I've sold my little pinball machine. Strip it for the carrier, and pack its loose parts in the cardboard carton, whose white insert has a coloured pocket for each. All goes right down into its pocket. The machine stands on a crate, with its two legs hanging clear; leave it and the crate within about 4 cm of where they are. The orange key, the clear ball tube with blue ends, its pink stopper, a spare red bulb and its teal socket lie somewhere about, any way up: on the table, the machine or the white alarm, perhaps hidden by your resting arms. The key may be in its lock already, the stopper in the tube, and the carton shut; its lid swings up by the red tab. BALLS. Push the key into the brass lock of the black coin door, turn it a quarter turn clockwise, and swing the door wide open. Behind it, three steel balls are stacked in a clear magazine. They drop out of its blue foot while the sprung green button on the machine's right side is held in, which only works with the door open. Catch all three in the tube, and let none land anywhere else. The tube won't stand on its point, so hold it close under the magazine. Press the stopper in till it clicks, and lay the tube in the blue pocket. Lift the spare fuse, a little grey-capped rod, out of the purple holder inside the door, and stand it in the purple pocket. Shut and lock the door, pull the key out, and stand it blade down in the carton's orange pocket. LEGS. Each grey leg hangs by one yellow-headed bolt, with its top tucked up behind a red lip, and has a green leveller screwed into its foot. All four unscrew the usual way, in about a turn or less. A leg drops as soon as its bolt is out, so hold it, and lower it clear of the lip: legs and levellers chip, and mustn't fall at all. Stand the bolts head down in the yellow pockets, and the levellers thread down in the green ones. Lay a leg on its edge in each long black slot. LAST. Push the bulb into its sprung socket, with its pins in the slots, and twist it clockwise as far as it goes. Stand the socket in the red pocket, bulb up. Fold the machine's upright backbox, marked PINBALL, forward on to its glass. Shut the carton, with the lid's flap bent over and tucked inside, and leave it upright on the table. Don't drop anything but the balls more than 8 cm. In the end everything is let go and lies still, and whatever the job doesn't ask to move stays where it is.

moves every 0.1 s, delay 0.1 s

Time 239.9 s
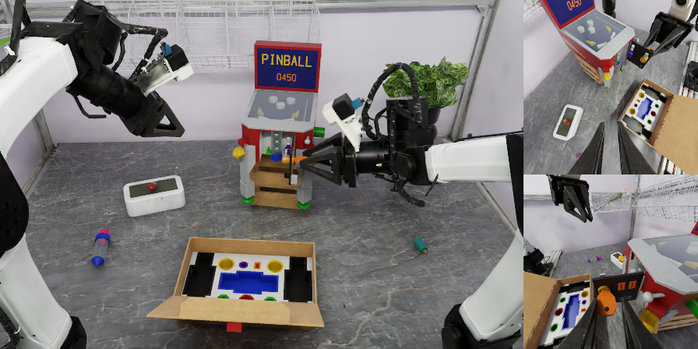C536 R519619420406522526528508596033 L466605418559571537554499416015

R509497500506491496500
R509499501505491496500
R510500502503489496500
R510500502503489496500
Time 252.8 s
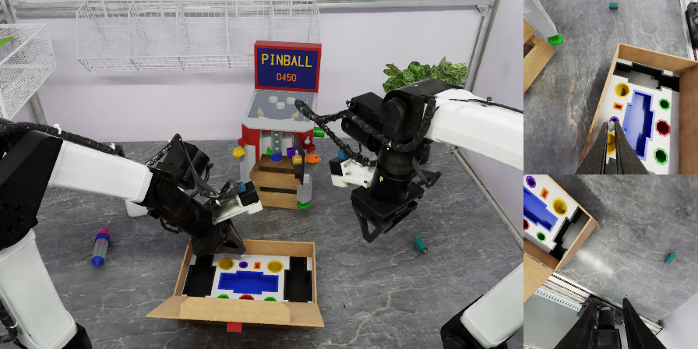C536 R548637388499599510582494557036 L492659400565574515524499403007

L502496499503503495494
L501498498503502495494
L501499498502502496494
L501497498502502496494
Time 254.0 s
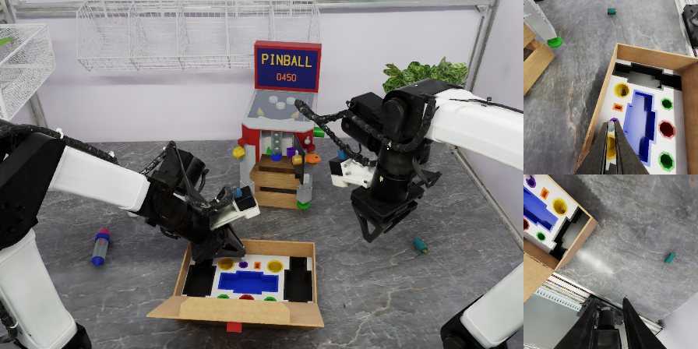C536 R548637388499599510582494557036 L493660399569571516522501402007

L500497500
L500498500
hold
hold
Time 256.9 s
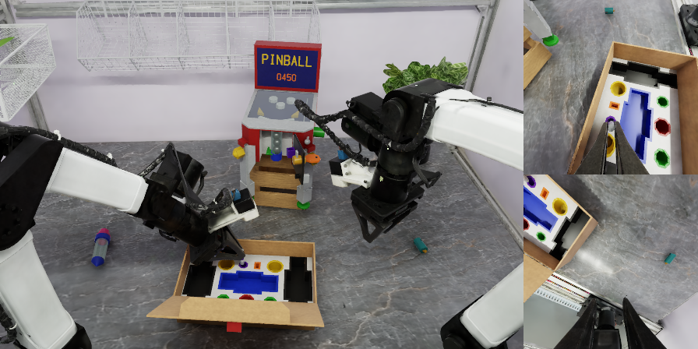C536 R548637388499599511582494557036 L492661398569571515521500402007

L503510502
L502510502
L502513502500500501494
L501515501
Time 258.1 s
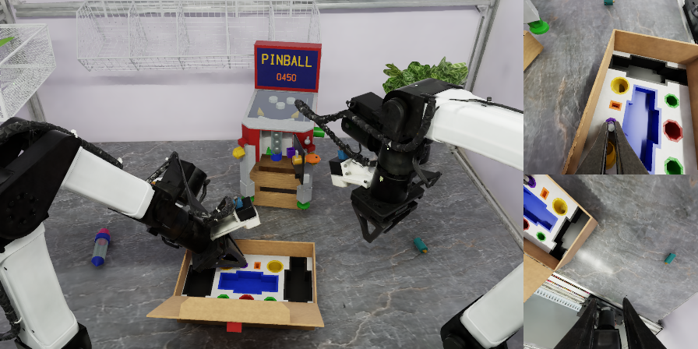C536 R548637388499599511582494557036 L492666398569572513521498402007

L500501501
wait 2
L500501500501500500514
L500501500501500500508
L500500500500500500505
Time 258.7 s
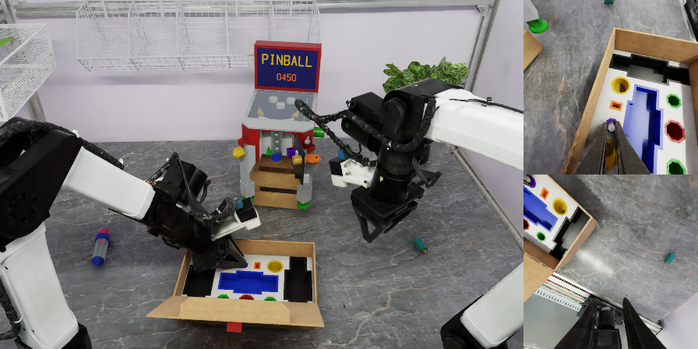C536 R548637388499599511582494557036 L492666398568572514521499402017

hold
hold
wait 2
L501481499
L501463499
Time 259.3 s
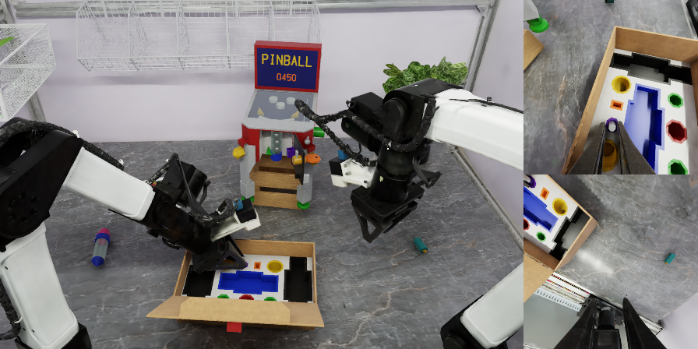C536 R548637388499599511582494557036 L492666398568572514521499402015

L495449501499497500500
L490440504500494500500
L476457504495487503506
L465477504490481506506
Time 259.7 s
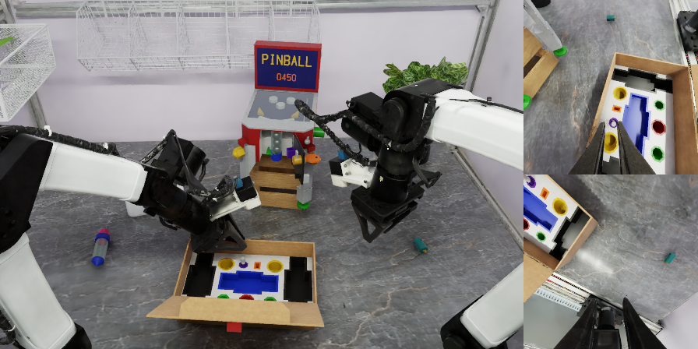C536 R548637388499599511582494557036 L492653400569571516522501402016

L455492505486476508508
L454495506486475508500
L455491508488474508500
L456488509490474507500
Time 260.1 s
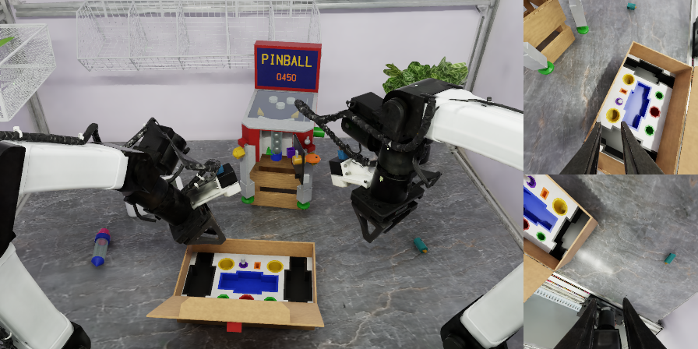C536 R548637388499599511582494557036 L481651401559578520542492409024

L457489509491474507500
L456491509491474507500
L456493508490474507500
L456494509490474507500
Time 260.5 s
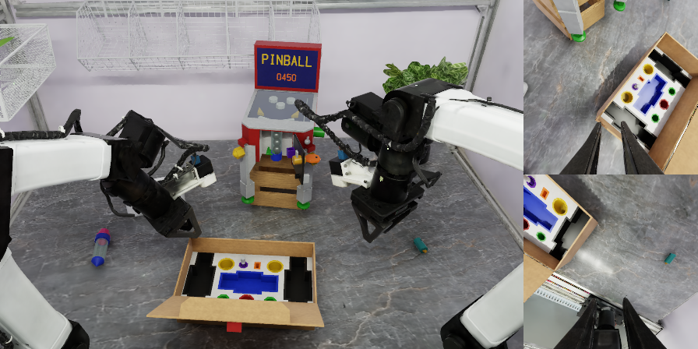C536 R548637388499599511582494557036 L469650404547585525562488423024

L461495507492476507510
L465496506493479506510
L464500505492479506506
L460501507491477507500
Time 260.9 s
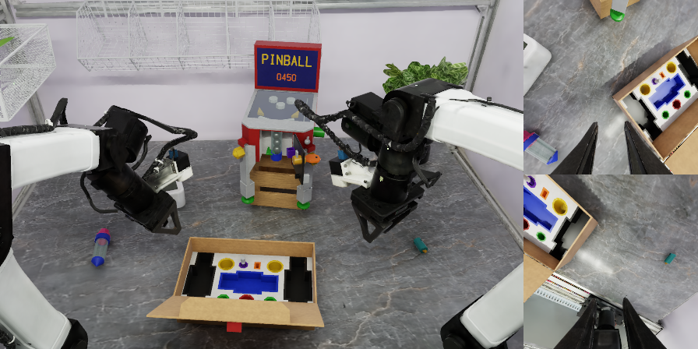C536 R548637388499599511582494557036 L458650406536590526578487439034

L456504509490475508500
L455506508490474508500
L455507507490473508500
L455508507490473508500
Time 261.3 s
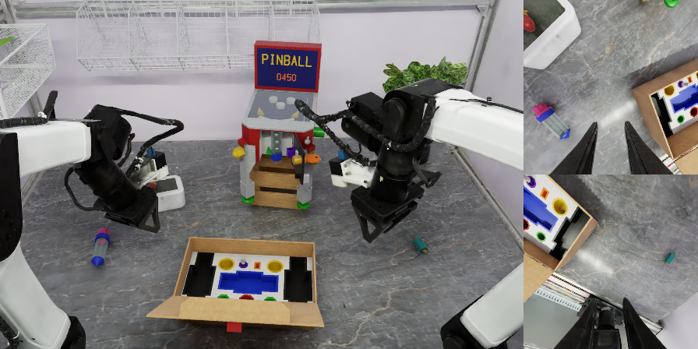C536 R548637388499599511582494557036 L446653409524594524590488459034

L455509507490473508500
L454511507490474508500
L457511506491475508506
L461509505492478508506
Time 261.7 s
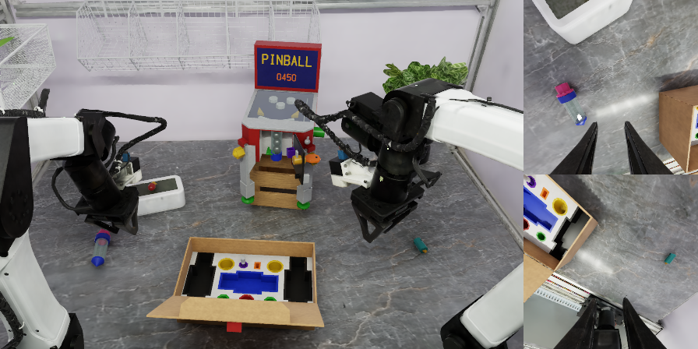C536 R548637388499599511582494557036 L433658412510598517599492486037

L467506504493480507500
L476501502496486505500
L479500502497487505505
L481500501497489504505
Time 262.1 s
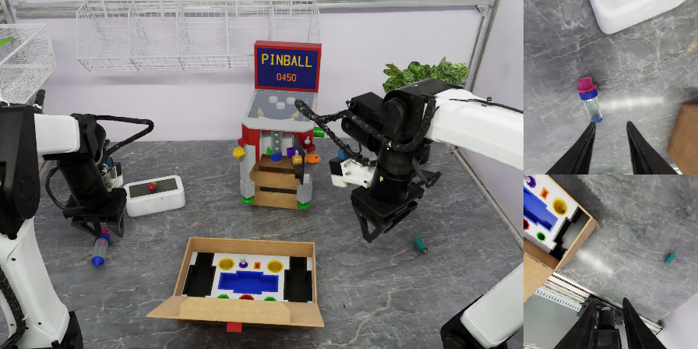C536 R548637388499599511582494557036 L426661413504599513600496498041

L481501502496489504500
L481501501496489504500
L483500501497490504500
L484499500497491503500
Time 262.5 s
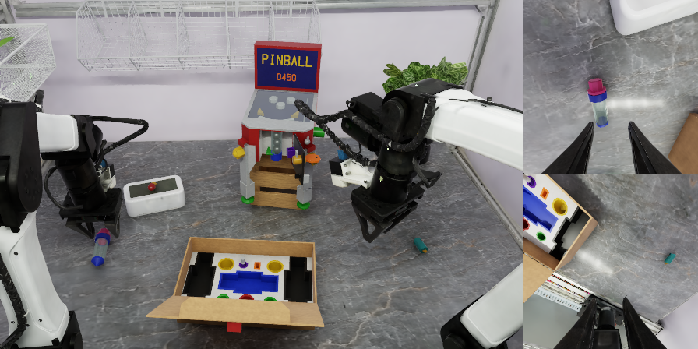C536 R548637388499599511582494557036 L423663415501599510600499506044

L484499500497491503500
L484499499497491503500
L487498498498493503500
L490497498499494502500
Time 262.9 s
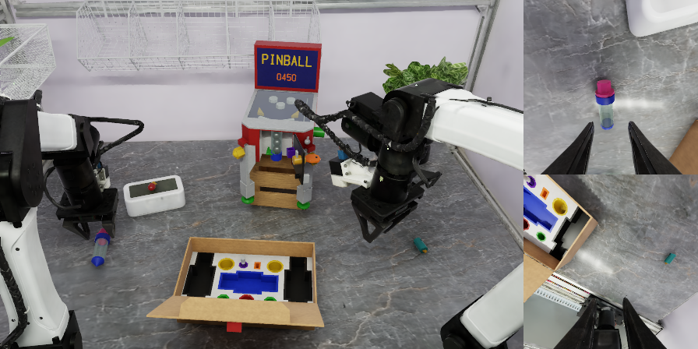C536 R548637388499599511582494557036 L421664415499600509599500510044

L491496498499495502500
L492496498499496502500
L492496498499496502500
L492496498499496502500
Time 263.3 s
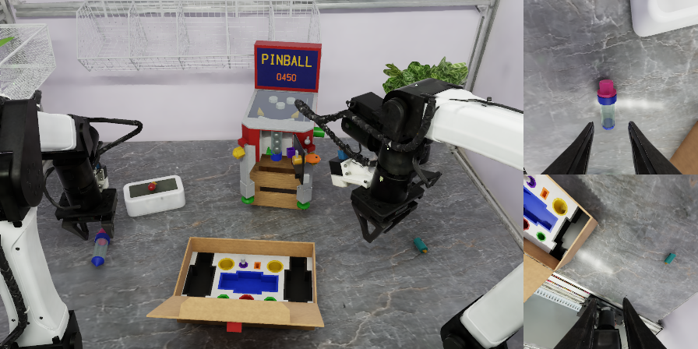C536 R548637388499599511582494557036 L420664415498600509599501512044

L493496499499496501500
L496497499
L498499499
hold
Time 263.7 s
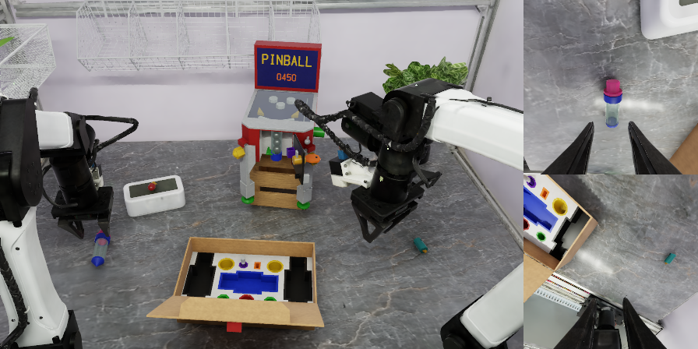C536 R548637388499599511582494557036 L418663415497600508599502515044

hold
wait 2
L502510499500501500500
L503517498
L505522497500502500500
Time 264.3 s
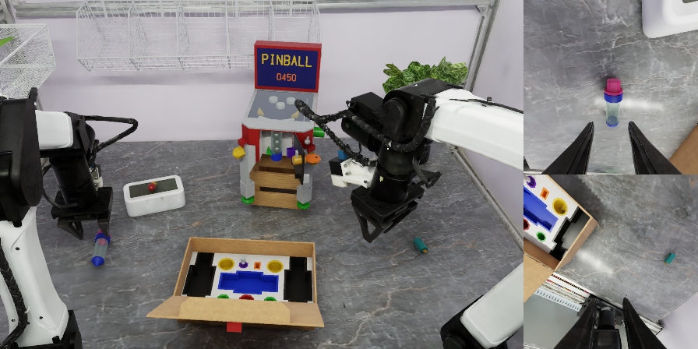C536 R548637388499599511582494557036 L418663414497600507599502516044

L505523497
L504520500
L503513503
L503512503
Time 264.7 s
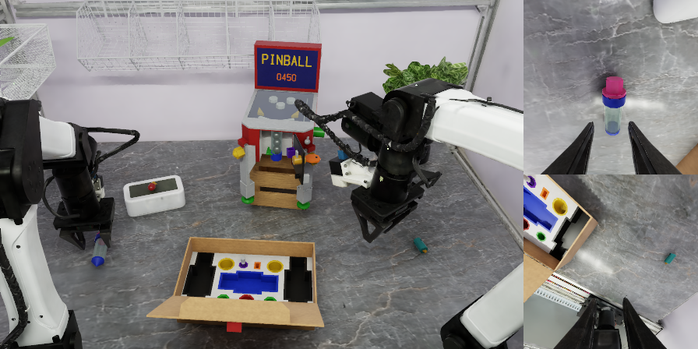C536 R548637388499599511582494557036 L418669413497600506599502516044

L503512502
L503513500
L503514499
L503514499
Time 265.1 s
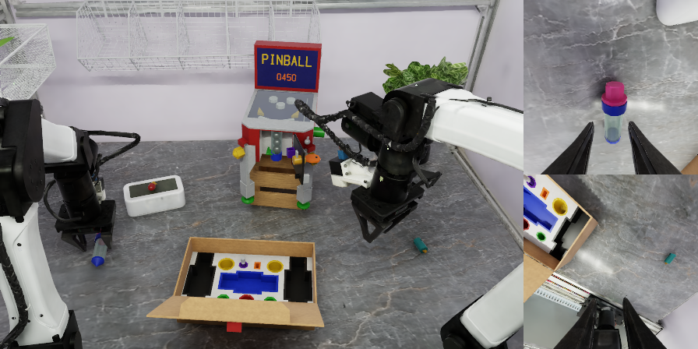C536 R548637388499599511582494557036 L418671414497600507599502516044

L503513500
L503511499
L504508499
L504506499
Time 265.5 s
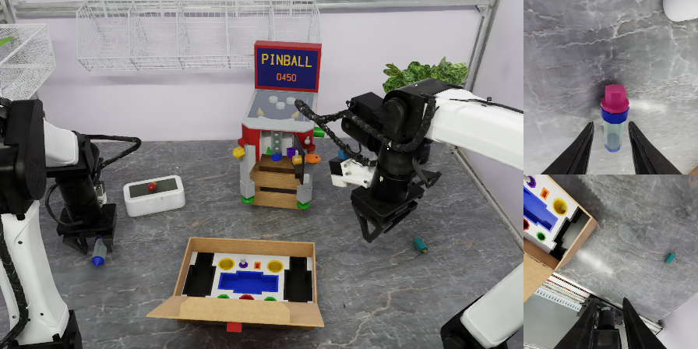C536 R548637388499599511582494557036 L418673414497600507599502516044

L504506498
L503506498
L503506498
L503505498
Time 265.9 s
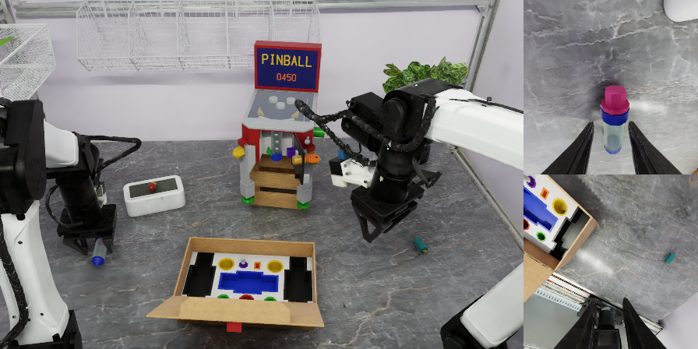C536 R548637388499599511582494557036 L418674414497600507599502516044

L503503499
L502501500
hold
hold
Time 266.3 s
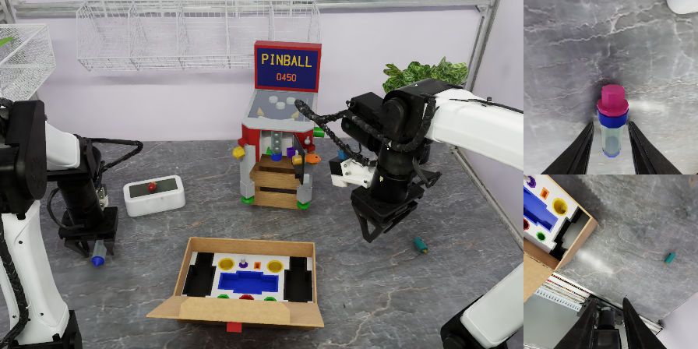C536 R548637388499599511582494557036 L419674414497600507599502515044

hold
L500500500500501500472
L500500500500501500472
L500500500500501500485
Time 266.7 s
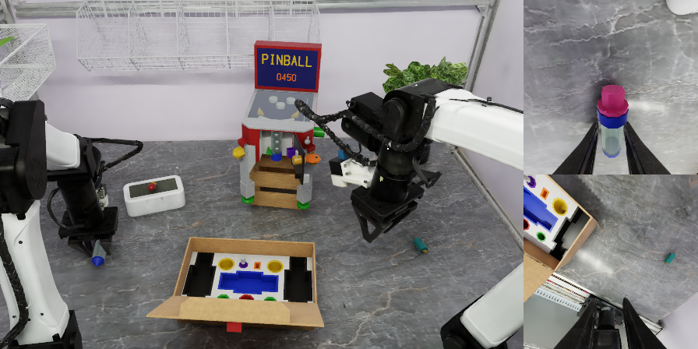C536 R548637388499599511582494557036 L419674414497600507599502515028

L500500500500501500492
L500500500500500500492
L500500500500500500492
hold
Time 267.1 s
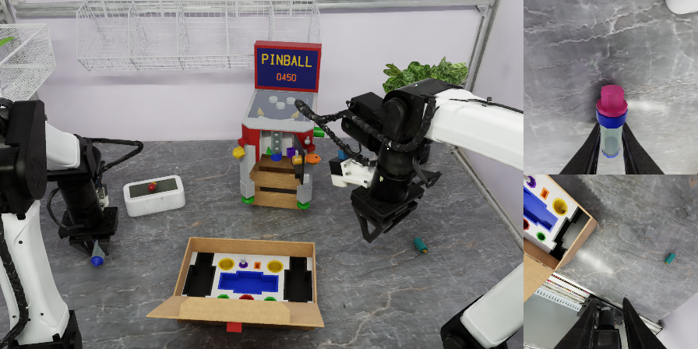C536 R548637388499599511582494557036 L419674414497600507599502514024

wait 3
R493490507499506505500 L499485499
R485480514498512510500 L498469499
R478471519498517514505 L508457502505502501490
R475471519496519516505 L517448505512505503490
R474473515494520517500 L528451505518508504490
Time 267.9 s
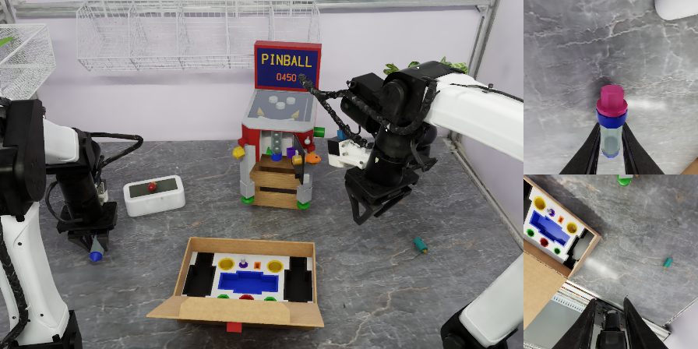C536 R542629394490598514588503548040 L421668414496599510599503511024

R474473515492520517500 L533458505521509505490
R473473515492520517500 L533468502521507505490
R473472517492520518500 L532472506523506505490
R472473515493520518500 L531469511526506505490
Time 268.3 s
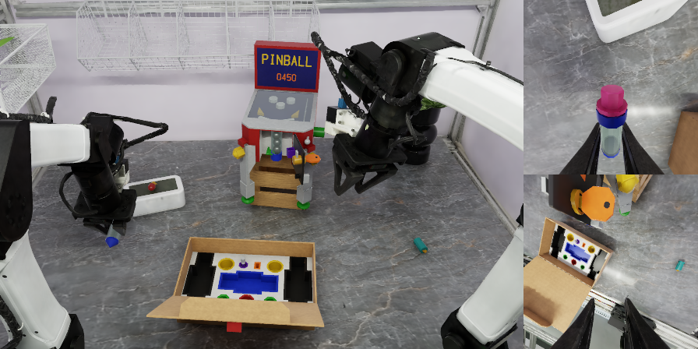C536 R535621399478597513593517533040 L432659413494597525600506499024

R471472516493520518500 L530466515528506505490
R471471517493520518500 L530464517530505505490
R470471520493520519500 L530463518530505504490
R470471521494520519500 L531462517530505504490
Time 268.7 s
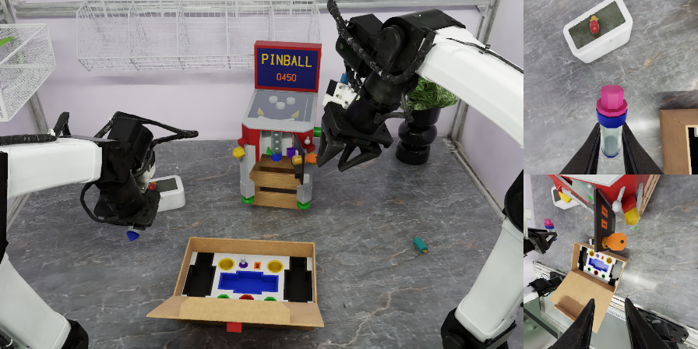C536 R528611404465592515593533514040 L443653413494588546598514488024

R469470522494520519500 L531460518531505503490
R468469523495520519500 L531458518531505503490
R467468524495520519500 L531456518532504502490
R463482525495517517500 L531454518532505502490
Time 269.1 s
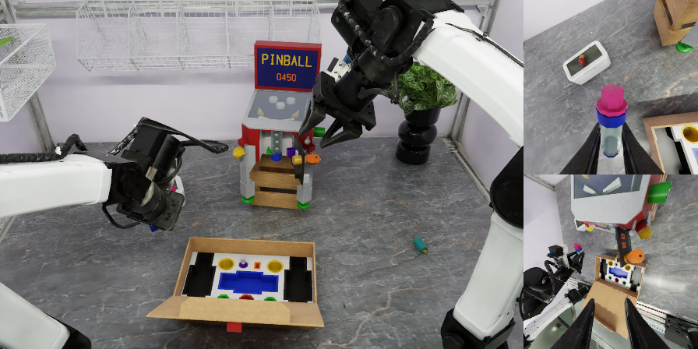C536 R520601409453586520587549495040 L455647415496576565595523480024

R459495527496515516500 L531453517533505502490
R468503521497510511500 L531451516533506501490
R479504516498507507500 L532450516533506501490
R489503512499504504500 L533447515533506500490
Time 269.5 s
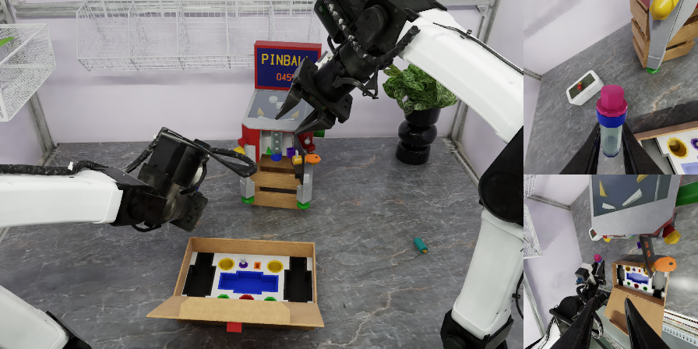C536 R511598414446581524579559482040 L466641417501558581591534475024

R493503509500502503500 L534447515533507500490
R494504508 L535449513532507500490
R495505507 L535451512531507500490
R496505505 L535448511532508499490
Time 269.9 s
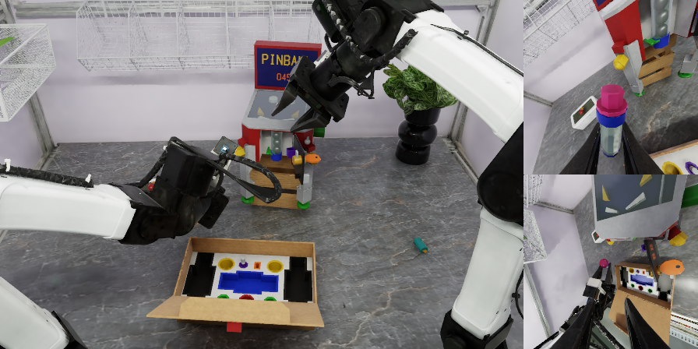C536 R510598416444579525577561480040 L478634420509537593585545474024

R497504504 L535446509532508499490
R498502502 L523452507526505497490
L521452505524505496490
L519454504523505495490
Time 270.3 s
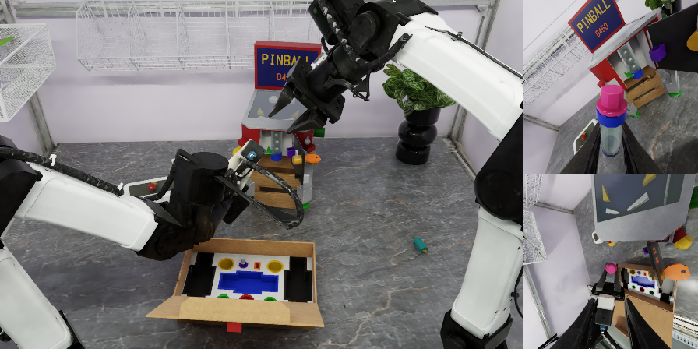C536 R509599417444579525577561480040 L488627422518517597579556475024

L521458503522506495490
L516464501517505495490
L514463500516505494490
L513462499515505494490
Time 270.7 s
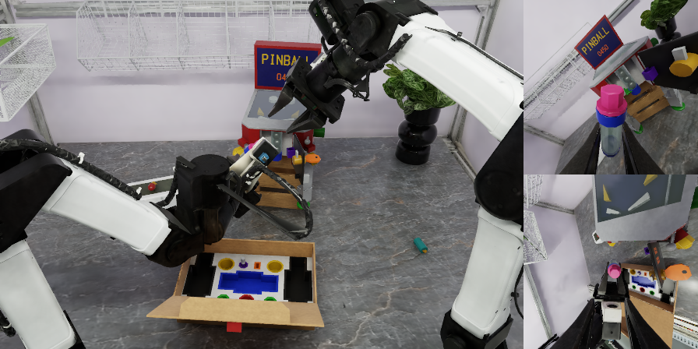C536 R508599417444579525577561480040 L493623423521505598576561480024

L515466499514505494490
L514468499513505494490
L514466500513505493490
L513464500513505493490
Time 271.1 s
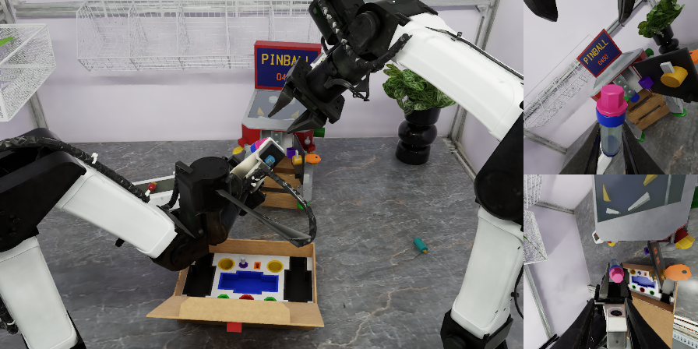C536 R508599417444579525577561480040 L496621424524499597574565482024

L513463500512505492490
L512465499512505492490
L510468499510505492490
L507471499508504493490
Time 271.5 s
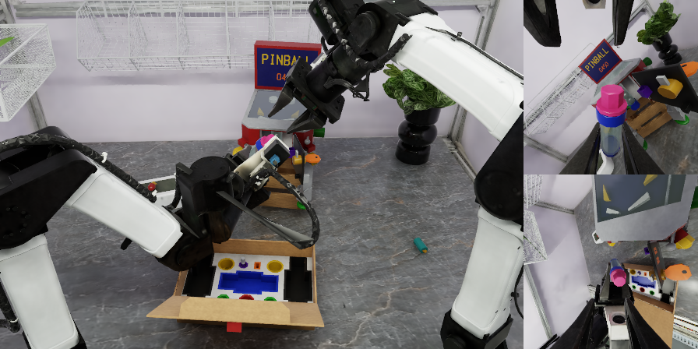C536 R508599417444579525577561480040 L499619424527494596573566484024

L506472499507503492490
L505472499507503492490
L504472499507502492490
L503476499506502493490
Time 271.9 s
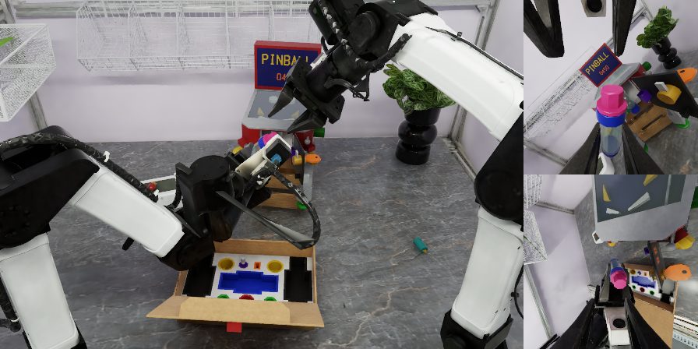C536 R508599417444579525577561480040 L500616424529490595575565484024

L502484499504501495490
L501492498502501497490
L500496499
hold
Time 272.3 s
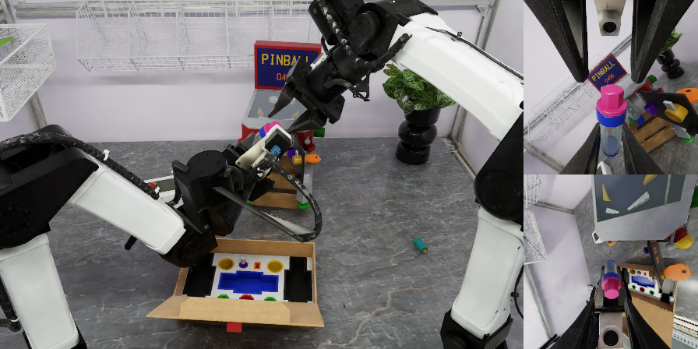C536 R508599417444579525577561480040 L501612424529485595577562486024

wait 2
R500502502
R500504504501501501500
R500505506
R497503506502501502500
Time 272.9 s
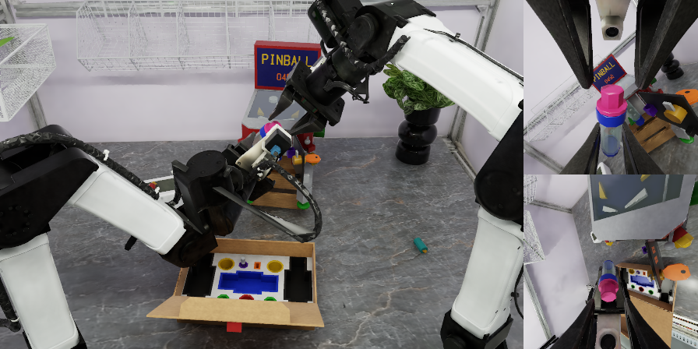C536 R509602416445580524577560479040 L501612424529485594577562486024

R495498506504501503500
R493497506504500503500
R494495504504500503500
R494495505504501503500
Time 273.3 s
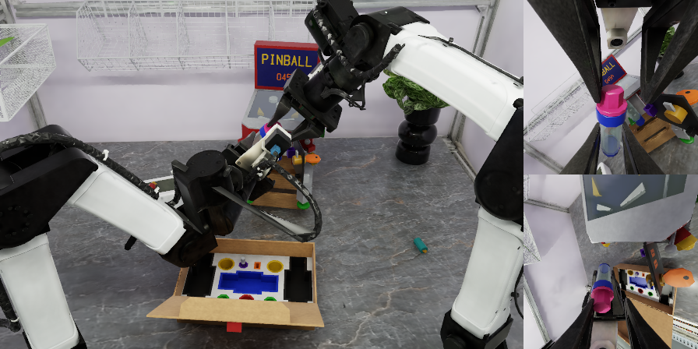C536 R508604417445580524577560479040 L501611424529485594577562486024

R493498505503501502500
R493498504502501502500
R494496504503501502500
R495497504
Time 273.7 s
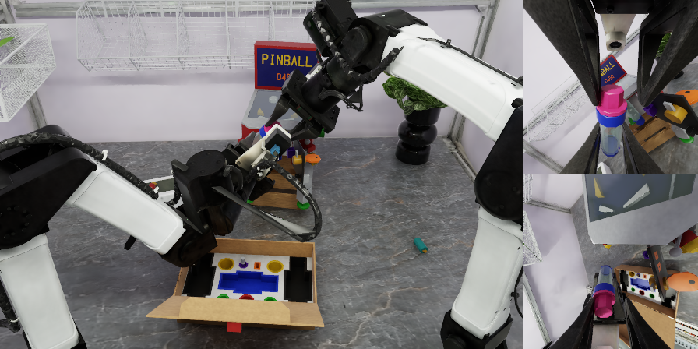C536 R507605418444579524577561479040 L501611424529485594577562486024

R496497503
R496497502
R496496502
R497496502
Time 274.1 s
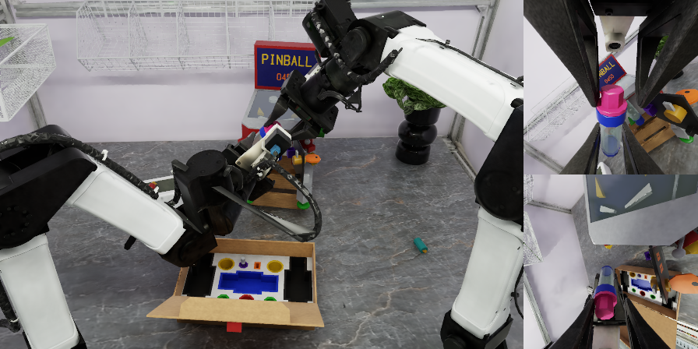C536 R506605418444579525576561480040 L501611424529485594577562485024

R498496502
R499497502
R500498501
R500498500
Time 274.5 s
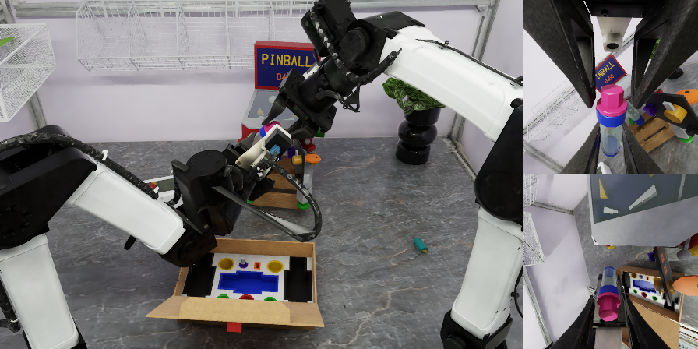C536 R506604419443578526576562480040 L501611424529485594577562485024

hold
hold
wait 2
R500499499500500500470
R500499500500500500470
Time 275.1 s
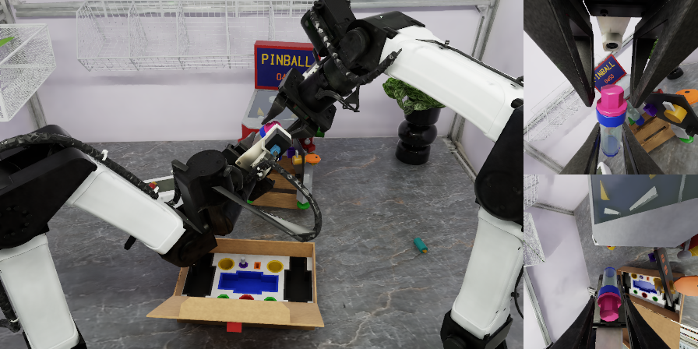C536 R506604419443578526576562480034 L501611424529485594577562485024

R500499500500500500482
R500499500500499500486
R500500500500499500491
R500500500500499500491
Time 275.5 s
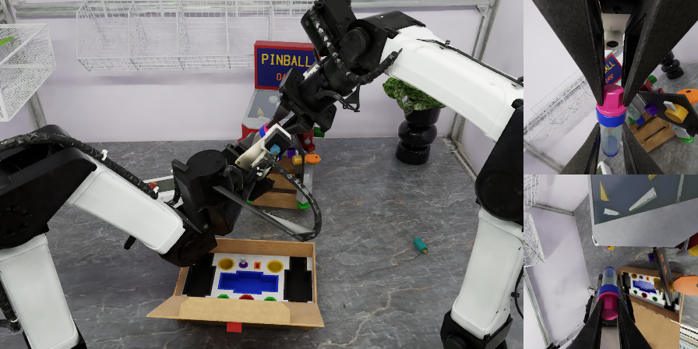C536 R506604419443578527576562480019 L500612424529486595577562486024

R500500500500500500491
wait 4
R505496500
R509493499
R511489498
R513486496
R514483495 L498501501
R515482495 L497503501
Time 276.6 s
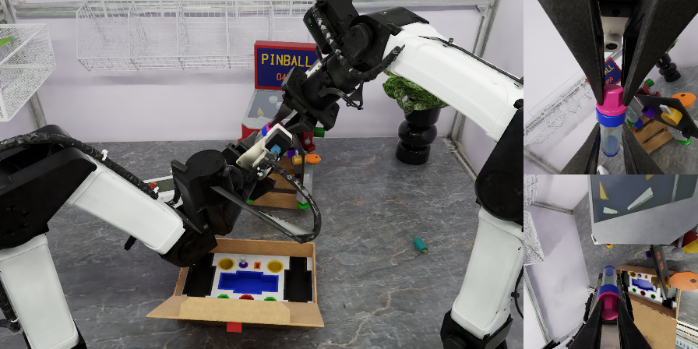C536 R507603418444579525576561480019 L502611423532484593577561484024

R516480496 L496505502499497502490
R518479496 L495507503498497502490
R516481497 L494509504497496503490
R513485497 L495509504498497503490
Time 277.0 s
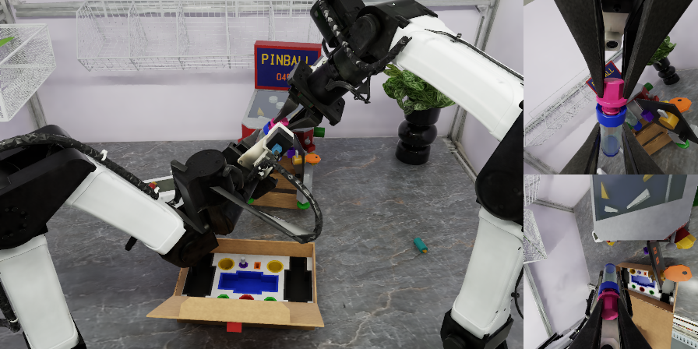C536 R509599417443578524576562480019 L502610423531483594578561485024

R507493498 L500505501
R504499500 L503502499
R503500501 L503502498
R503499502 L503502498
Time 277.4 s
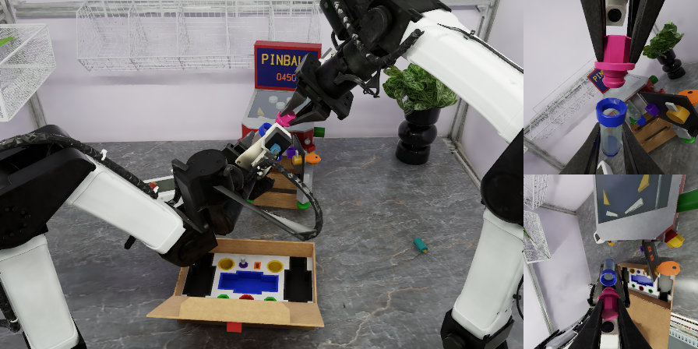C536 R511597416443578526576562481019 L500611424528485595577562487024

R503499502 L503501498
R502499502 L504499499
L503498499
L502498500
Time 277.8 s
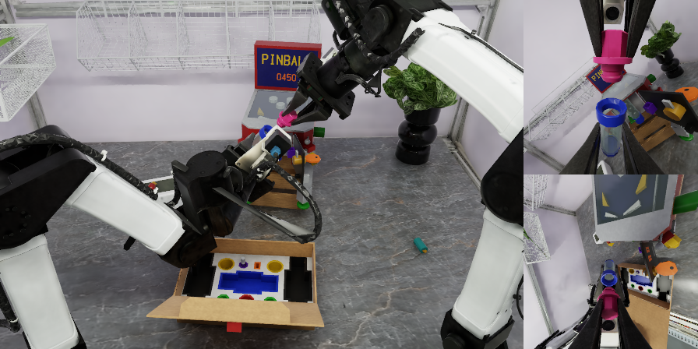C536 R512597416443578526576562480019 L501612423529486595577563486024

L501498500
hold
hold
hold
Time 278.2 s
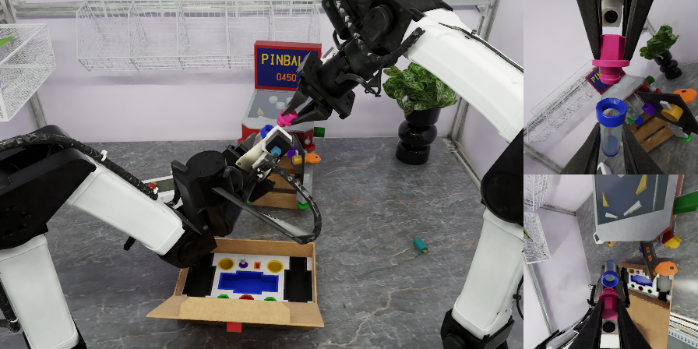C536 R512597416443578526576562480019 L501611423530485594577562485024

hold
hold
R506500504506496499490 L497506500495501494490
R512500509513492499490 L494512500491502488490
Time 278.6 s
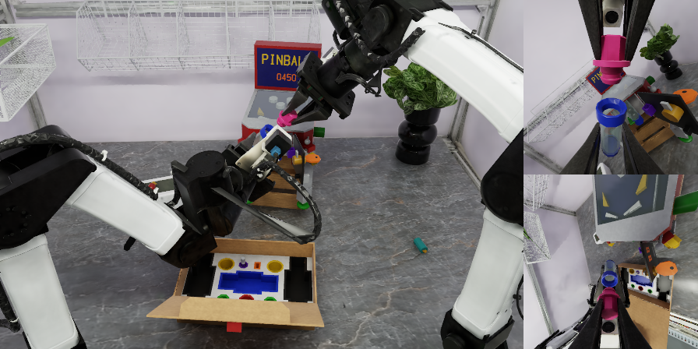C536 R512597416443578526576562481019 L501611423530485594577562485024

R517500512518489500490 L493518500487503483490
R517500511521486500490 L494523499484504481490
R513499510523483501490 L498526501483505480490
R510498511524482501490 L501529502483506479490
